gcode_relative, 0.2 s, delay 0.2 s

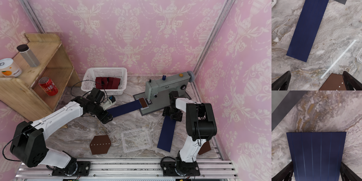R 319 -307 15, 11 -4 -99, -37 -93 0, 83. L 281 131 131, 26 -31 -91, -75 -66 1, 94. Camera -128 -55 867, 63 0 -77, 0 -100 0

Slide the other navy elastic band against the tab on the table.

T1 G91 G1 X-1.2 Y-9.6 Z-0.5 A0.1 B-0.1 C-7.7 S76.5
T2 G91 G1 X0.0 Y0.0 Z0.0 A0.0 B0.0 C0.0 S94.8
